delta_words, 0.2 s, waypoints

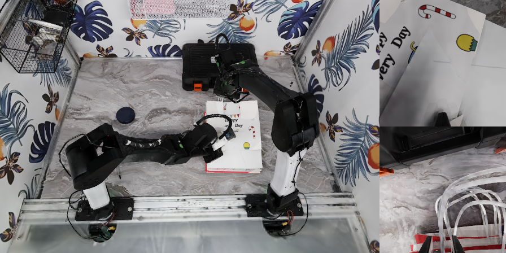R 140 726 569, -5 93 36, 97 13 -20, 20. L 120 758 351, 68 64 36, 35 15 -92, 0. Camera 837, 0 87 50, 100 0 0

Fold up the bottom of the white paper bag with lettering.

R left 1 down 6 tipnear 1 tipleft 1 open 1 L left 2 down 19 away 5 tipaway 1
